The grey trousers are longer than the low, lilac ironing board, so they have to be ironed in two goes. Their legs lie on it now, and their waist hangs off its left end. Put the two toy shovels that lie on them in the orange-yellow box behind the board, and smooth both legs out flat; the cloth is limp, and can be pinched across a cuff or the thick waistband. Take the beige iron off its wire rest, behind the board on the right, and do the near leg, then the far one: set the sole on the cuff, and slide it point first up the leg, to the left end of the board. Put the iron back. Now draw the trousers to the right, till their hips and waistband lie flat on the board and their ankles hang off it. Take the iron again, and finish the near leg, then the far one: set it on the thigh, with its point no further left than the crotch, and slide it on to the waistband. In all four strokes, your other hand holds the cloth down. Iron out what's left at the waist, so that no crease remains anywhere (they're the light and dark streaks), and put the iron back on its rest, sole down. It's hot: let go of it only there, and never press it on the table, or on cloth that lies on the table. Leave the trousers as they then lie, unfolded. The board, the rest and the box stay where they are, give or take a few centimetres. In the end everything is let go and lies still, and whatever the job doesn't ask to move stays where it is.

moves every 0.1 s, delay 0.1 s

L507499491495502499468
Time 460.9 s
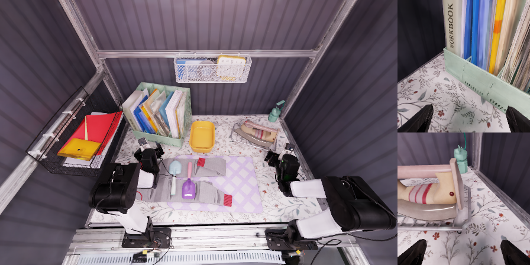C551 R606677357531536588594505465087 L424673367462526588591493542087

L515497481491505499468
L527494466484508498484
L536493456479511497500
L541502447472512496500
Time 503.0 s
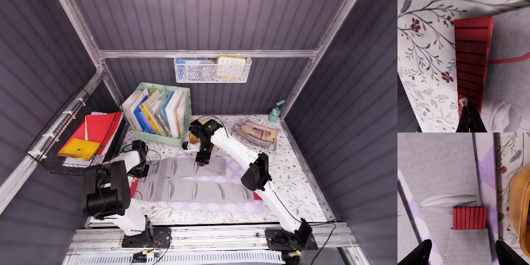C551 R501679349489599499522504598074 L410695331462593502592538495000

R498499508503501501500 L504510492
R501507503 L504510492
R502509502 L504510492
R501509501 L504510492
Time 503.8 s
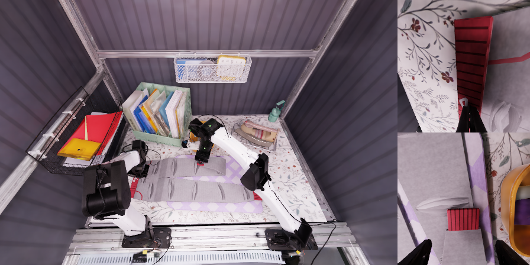C551 R500678350488599502522501597074 L410695331462593502592538495000

L504510492
R500498500 L504510492
R500498500 L504510492
R500498499 L504510492
R500498499 L504510492
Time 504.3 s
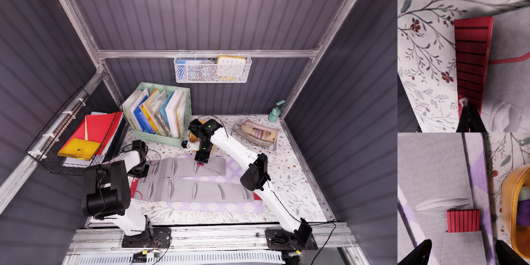C551 R500678351488599502522501597074 L410695331462593502592538495000

L504510492
L504510492
R500509499500500500495 L504510492
R499520500500499500495 L504510492
R498524500 L504510492
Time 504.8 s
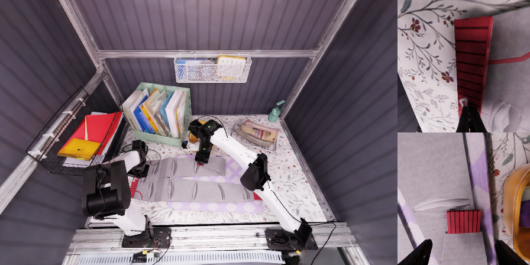C551 R502685349492600498522504597071 L410695331462593502592538495000

R493513507505498504500 L504510492
R491501510507498506500 L504510492
R493498508506499505500 L504510492
R495497507505499504500 L504510492
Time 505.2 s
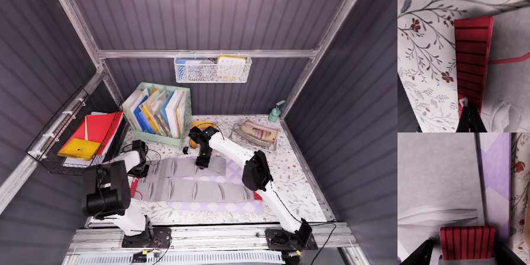C551 R501691349491600498522504598071 L410695331462593502592538495000

R494497507504499504500 L504510492
R495497507504499503495 L504510492
R494497506504499503495 L504510492
R495497507504499503495 L504510492
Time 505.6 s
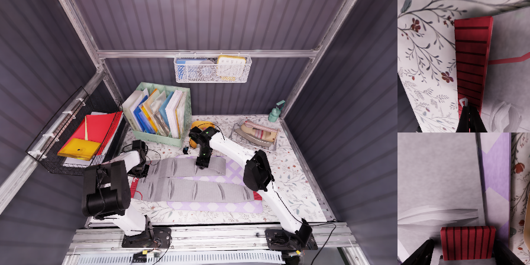C551 R501691349490600498521504598066 L410695331462593502592538495000

R495497507504499503495 L504510492
R495497507504500503495 L504510492
R496497505503500502495 L504510492
R498498504502500501495 L504510492
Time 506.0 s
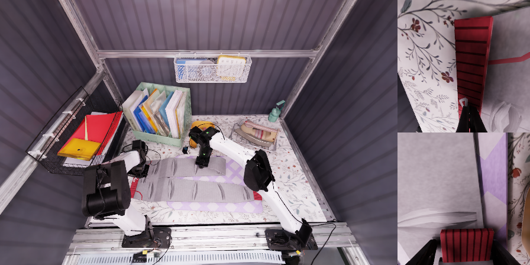C551 R500691350488599500521503598061 L410695331462593502592538495000

R500498502501500500495 L504510492
R502498500500500499495 L504510492
R503499498499500499495 L504510492
R503499498499500499495 L504510492
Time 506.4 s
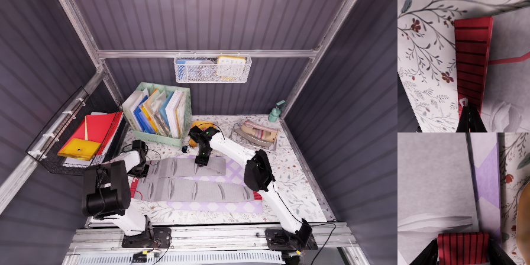C551 R499691351487599502520501598054 L410695331462593502592538495000

R503499498499500499495 L505510491
R502499497499500499495 L505510491
R502499498499500499495 L504510491
R502499498499500499509 L505510491
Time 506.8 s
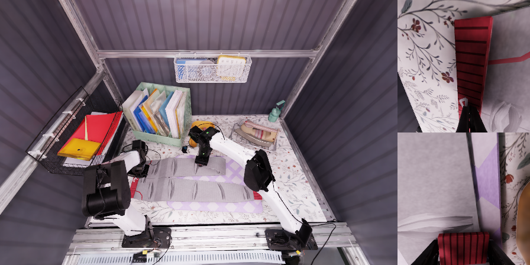C551 R499691351487599502520501598054 L410695331462593502592538495000

R502499498 L505510491
R501499499 L505510491
L505510491
L504510491
L505510491
L505510492
L505510491
L504510491
L505510491
L505510492
L505510491
L505510491
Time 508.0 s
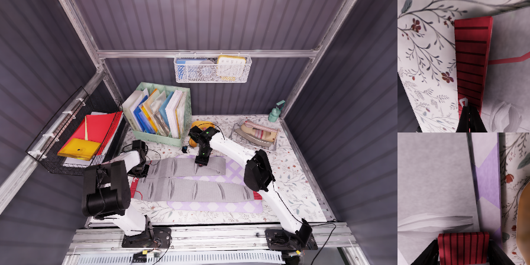C551 R499691350487599501520501598054 L410695331462593502592538495000

L504510491
L505510491
L505510491
L505510491
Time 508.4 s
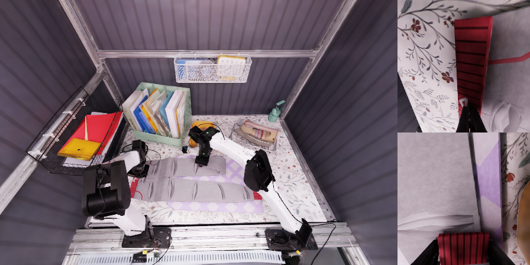C551 R499691350487599501520502598054 L410695331462593502592538495000

L505510491
L505510491
L505510491
L505510491
L504510491
L505510492
L505510491
R503489500 L505510491
R506480500500500502500 L505510491
R509469499500500503500 L504510491
R511459500501500505500 L505510491
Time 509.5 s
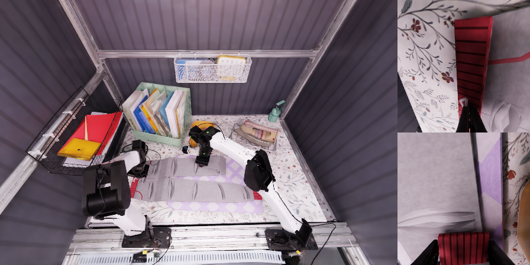C551 R500688349488599500520502598054 L410695331462593502592538495000

R511458501501500505500 L505510491
R512463501500501505500 L505510491
R509479500499502503500 L505510491
R506492499 L504510491
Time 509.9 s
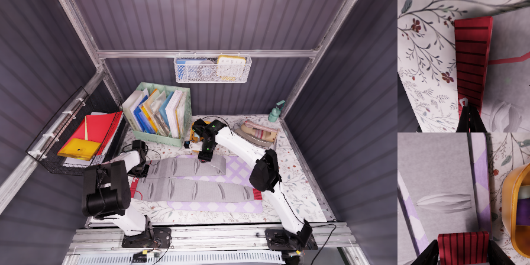C551 R503676350482598502519501598054 L410695331462593502592538495000

R504498499 L505510491
R503501499 L505510492
R504501499 L505510491
R504501499 L505510491
R503501499 L505510491
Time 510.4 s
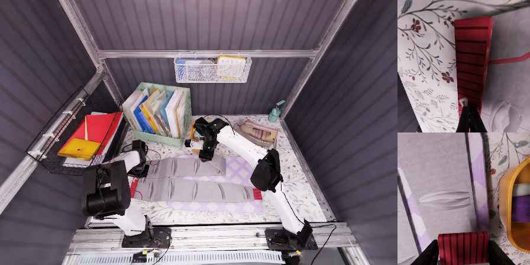C551 R503676350482598502519501598054 L410695331462593502592538495000

R503501499 L505510491
R502501499 L505510491
R502501499 L505510491
L505510491
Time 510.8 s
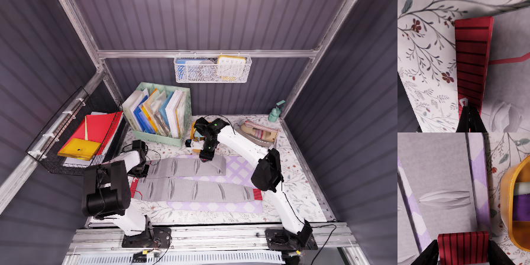C551 R503676350482598501519502598054 L410695331462592502592538495000

L505510491
L505510491
L505510491
R510492499 L505510491
R519484498499500502500 L505510491
R532474497499500504500 L505510491
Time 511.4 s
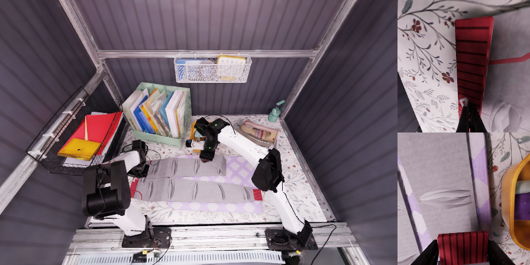C551 R505675349482598500520504598054 L410695331462592502592538495000

R540468497499499505500 L505510491
R548473497499499505500 L505510491498500498500
R551482496498498504500 L505510491498500498500
R552494494497497504500 L505510490498500498500
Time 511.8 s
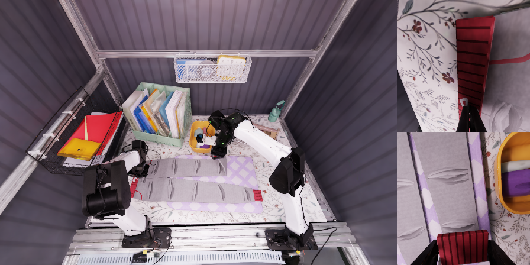C551 R521662348475597501521504598054 L410695331462592502592538495000

R549502493496495504500 L505510491498500498500
R544507492497491506500 L505510491498500498500
R538506493499488509500 L505510491498500498500
R535506494502487511500 L505510490498500498500
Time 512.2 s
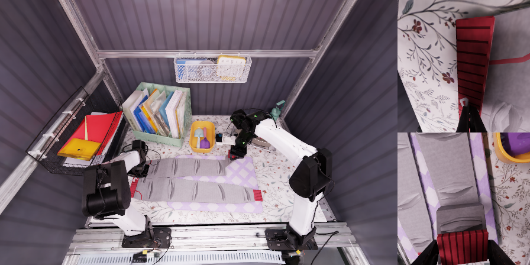C551 R543664345476597495524511596054 L410695331462592502592538495000

R535507496503487512500 L505510491498500498500
R533514498505486511500 L505510490498500498500
R535522499506486509500 L505510490498500498500
R534530501507487507500 L505510490498499498500
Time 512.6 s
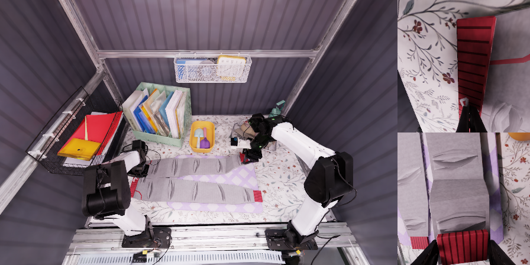C551 R556668340467594491515515598055 L410695331462592502592538495000

R532532504508487506500 L505510490498500498500
R528532507510489504500 L505510490498500498500
R526531507510491502500 L505510490498499498500
R524532507510493500500 L506510490497499498500
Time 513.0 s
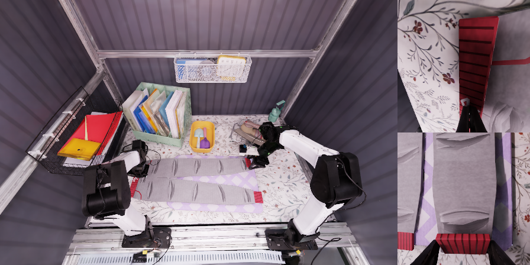C551 R563679339458590491505512599055 L410695331462592503592539495000

R523532510511495499500 L506510490497500498500
R522531511511496498500 L506510489497499498500
R519529512511496498500 L505510489497499498500
R512519513510495498500 L506510489497499498500
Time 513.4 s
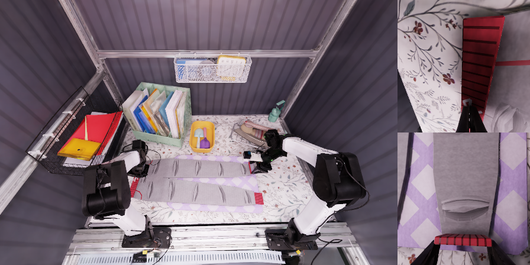C551 R570688338458591495505508600053 L410695331462592503592539495000

R501511513508494500500 L506510489497499498500
R495505513507494501500 L506510489497499498500
R494504510505494501500 L506510489497499498500
R494504508504494501500 L505510489497499498500
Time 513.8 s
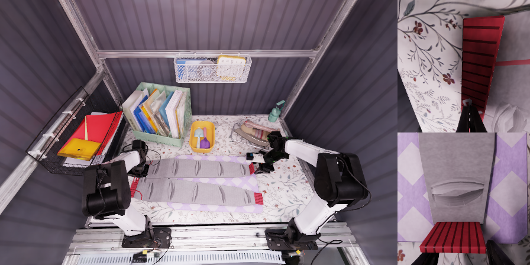C551 R572690339459591499506504600053 L410695331462592503592539495000

R494504507504494501500 L505510489497499498500
R494504506503495501500 L506510489497499498500
R495504504501497501500 L506510489497499498500
R496503503 L506510489497499498500
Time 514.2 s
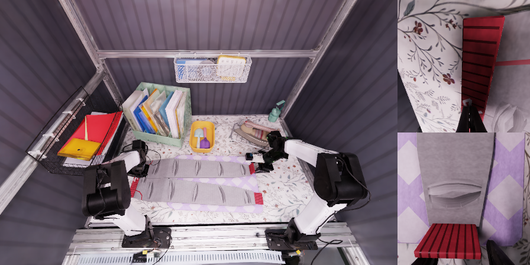C551 R571691340459591500501501600053 L410695331461592503592539495000

R498501502 L505510489497499498500
R498498502 L505510489497499498500
R498498501 L506510489497499498500
R499498501 L506510489497499498500
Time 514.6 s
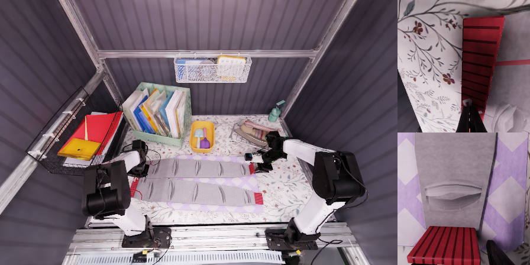C551 R571691341459591499501501600053 L410695331461592503592539495000

L505510489497499498500
L506510489497499498500
L506510489497499498500
R499500498 L506510489497499498500
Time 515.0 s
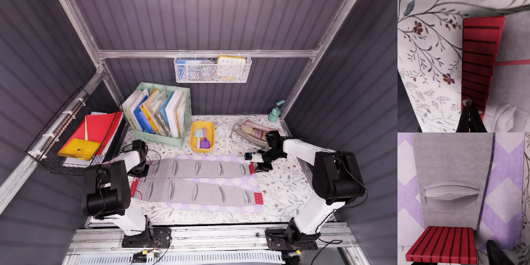C551 R571691341459591500501500600053 L410695331461592503592539495000

L505510489497499498500
L506510489497499498500
L506510489497499498500
L506510489497499498500
L506510489497499498500
L506510489497499498500
L505510489497499498500
L506510489497499498500
R510499498500500500514 L506510489497499498500
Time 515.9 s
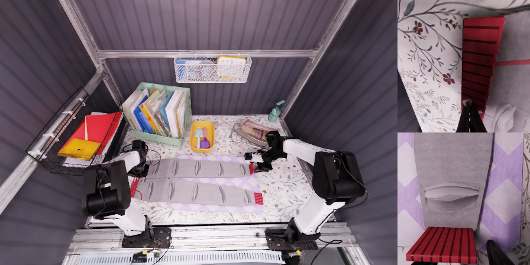C551 R571691341458591500501501600053 L410695331461592503592539495000

R519497497 L506510489497499498500
R525491497500499500496 L505510489497499498500
R528485498500499500490 L505510489497499498500
R520468503502498499493 L506510489497499498500
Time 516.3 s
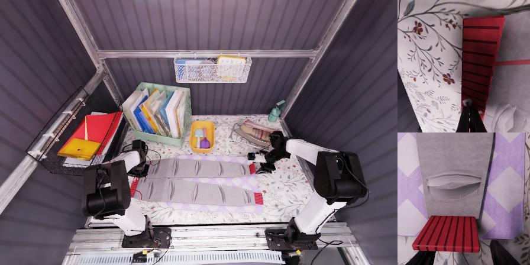C551 R577690340458591499503503600056 L410695331461592503592539495000

R512453508503498498500 L506510489497499498500
R508449521509505491500 L506510489497499498500
R508449531514513483500 L506510489497499498500
R509456539517519477500 L506510489497499498500
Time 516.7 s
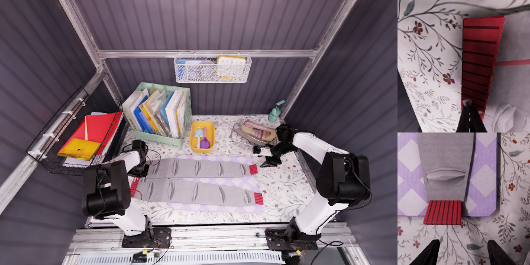C551 R579677347462592506506496600056 L410695331461592503592539495000

R512460548519523474500 L506510489497499498500
R517463557521526472500 L506510489497499498500
R521461563523528471500 L505510489497499498500
R524464566524529471500 L506510489497499497500
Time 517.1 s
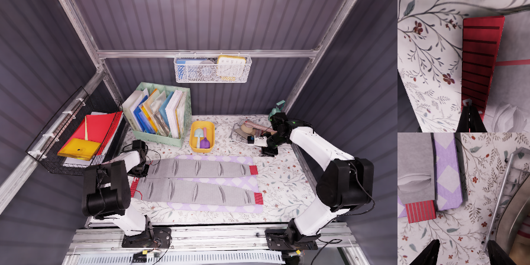C551 R578666359487596526520477595056 L410695331461592503592539495000

R526471566524529471500 L506510489497499498500
R532484567518523478500 L506510489497499498500
R535489569513516485500 L506510489497499498500
R534492561509510491500 L506510489497499498500
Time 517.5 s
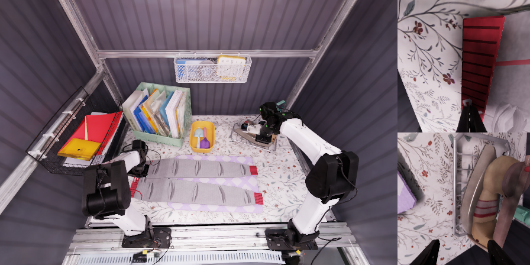C551 R581661379511591540530458586056 L410695331461592503592539495000

R533495547506507493500 L506510489497499498500
R524496524504504494500 L506510489497499498500
R515495512503502495500 L505510489497499498500
R511494506503501495500 L506510489497499498500
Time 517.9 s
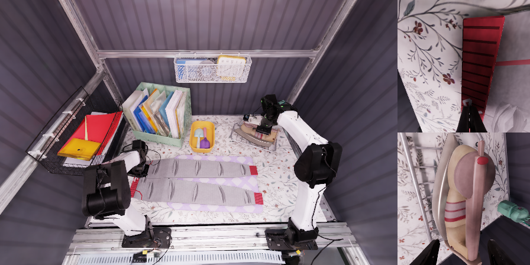C551 R587662389515589542534455583056 L410695331461592503592539495000

R509494506503501496500 L506510489497499498500
R509493507504501496500 L506510489497499498500
R509493508504501496500 L506510489497499498500
R508493508504501496500 L505510489497499498500
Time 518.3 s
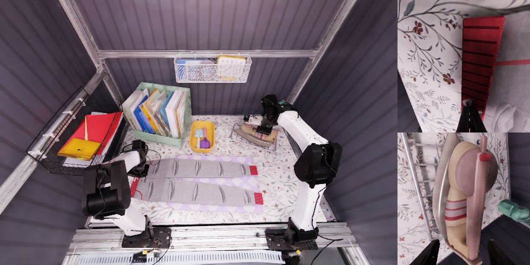C551 R588662389517589542534455583056 L410695331461592503592539495000

R506493507504501497500 L506510489497499498500
R503495506503501498500 L506510489497499498500
R502497505 L506510489497499498500
R500498503 L506510489497499498500
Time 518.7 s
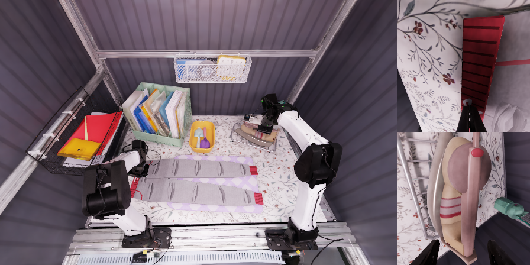C551 R589660390519588544533452581056 L410695331461592503592539495000

L506510489497499498500
R499503500 L506510489497499498500
R500504499 L506510489497499498500
R500504499 L506510489497499498500
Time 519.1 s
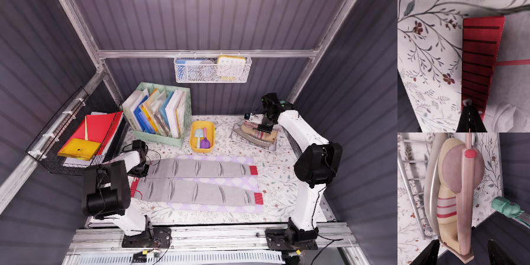C551 R589659391520587545533451581056 L410695331461592503592539495000

R500502499 L505510489497499498500
L506510489497499498500
L506510489497499498500
L506510489497499498500
L506510489497499498500
L506510489497499498500
L506510489497499498500
L506510489497499498500
L506510489497499497500
L506510489497499498500
R502511506 L506510489497499498500
R506521512 L506510489497499498500
R508529517 L506510489497499498500
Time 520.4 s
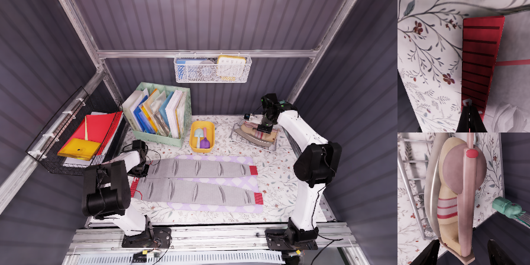C551 R589662392520588544533452582056 L410695331461592503592539495000

R509530520 L506510489497499498500
R507525519 L506510489497499498500
R505521518503499501500 L506510489497499498500
R502511513503499501500 L506510489497499497500
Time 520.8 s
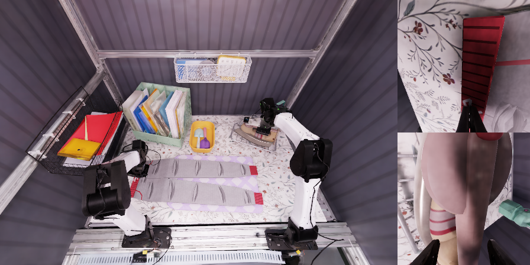C551 R593673396521588542533453582056 L410695331461592503592539495000

R500504509503499501500 L506510489497499497500
R499499505 L506510489497499498500
R498498504 L506510489497499498500
R499499502 L506510489497499498500
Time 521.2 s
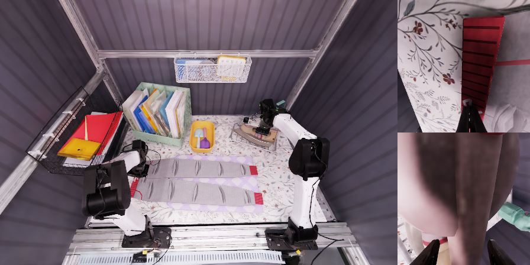C551 R593674398521588543533452581056 L410695331461592503592539495000

R499499502 L506510489497499498500
L505510489497499498500
L506510489497499498500
L506510489497499498500
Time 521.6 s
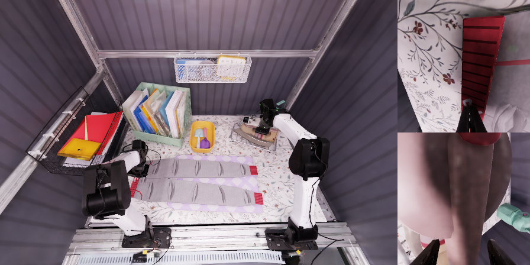C551 R593674399520587544533451581056 L410695331461592503592539495000

L506510489497499498500
R500500499500500500460 L505510489497499498500
R500500499500500500460 L506510489497499497500
R500499499500500500463 L506510489497499497500
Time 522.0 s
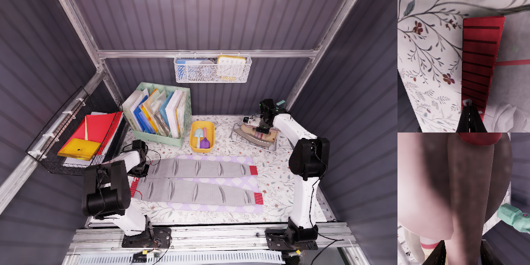C551 R593674399520588544533452581025 L410695331461592503592539495000

R500499499500500500476 L506510489497499498500
R500499499500500500476 L506510489497499498500
R500499499500500500476 L506510489497499498500
L506510489497499498500
L505510489497499498500
L506510489497499497500
L506510489497499497500
L506510489497499498500
L506510489497499498500
L506510489497499498500
L506510489497499497500
R498477507506500500490 L506510489497499498500
R497455514513500500490 L506510489497499498500
R496434520519500500490 L506510489497499498500
R495412526525500500490 L506510489497499497500
R495400522525500501490 L505510489497499498500
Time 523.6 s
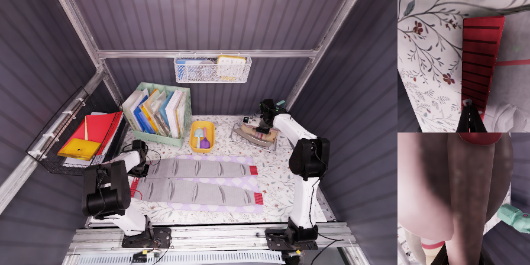C551 R593674398519588544533452581025 L410695331461592503592539495000

R496388520525500501490 L506510489497499498500
R490389501525499500490 L506510489497499498500
R485396480525497500490 L506510489497499498500
R479414458523495500490 L506510489497499498500
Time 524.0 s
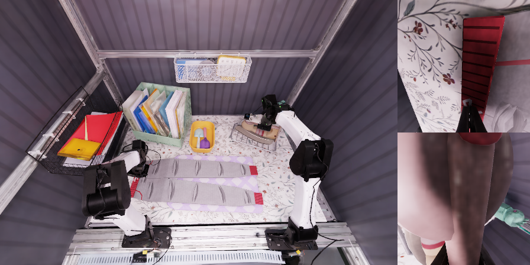C551 R591664395518587547532450581025 L410695331461592503592539495000

R477428449521494500490 L506510489497499497500
R476438454522495501490 L506510489497499497500
R477444462523495502490 L506510489497499498500
R477446466525496503490 L506510489497499498500
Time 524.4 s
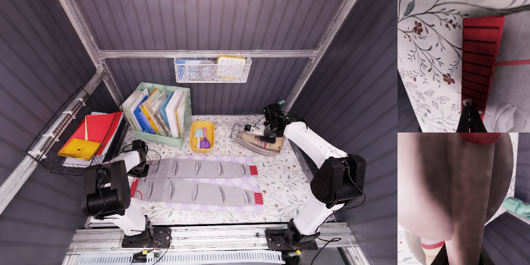C551 R584661367514589544524454585025 L410695331461592503592539495000

R477447466525497503490 L506510489497499497500
R477456461522497504490 L506510489497499497500
R479466458519498503490 L506510489497499498500
R481476454515499503490 L506510489497500498500
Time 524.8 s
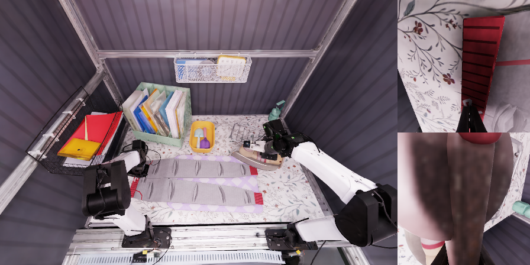C551 R577661345509588546517453586025 L410695331461592503592539495000

R483484451512500502490 L506510489497499498500
R484487447509500501490 L506510489497499497500
R485489444508500501490 L506510489497499497500
R487489447507501500490 L506510489497499498500
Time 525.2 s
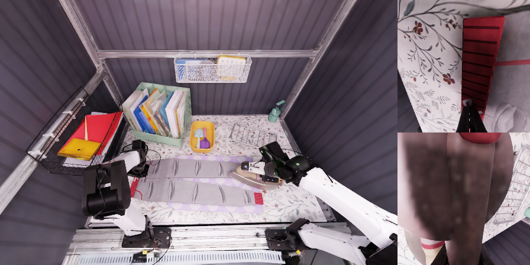C551 R570666321505590543509456589025 L410695331461592503592539495000

R490490451507503500490 L506510489497499498500
R494488466508506500490 L506510489497499498500
R498486479509508501490 L506510489497499498500
R502482497511509501490 L506510489497499497500
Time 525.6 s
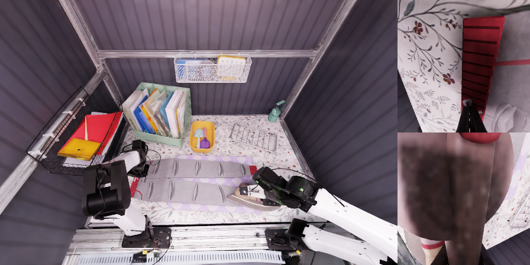C551 R566669302504591540502460592025 L410695331461592503592539495000

R504482507511508501490 L506510489497499497500
R504482512511507501490 L506510489497499498500
R502481513510505501490 L506510489497499498500
R502481513510504501490 L506510489497499497500
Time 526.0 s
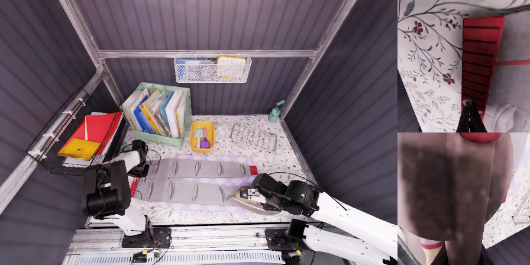C551 R567669300506591541506459591025 L410695331461592503592539495000

R501481514510504501490 L506510489497499498500
R500482513510503501490 L506510489497499498500
R498483513509502501490 L506510489497499497500
R496485511507501502490 L506510489497499497500
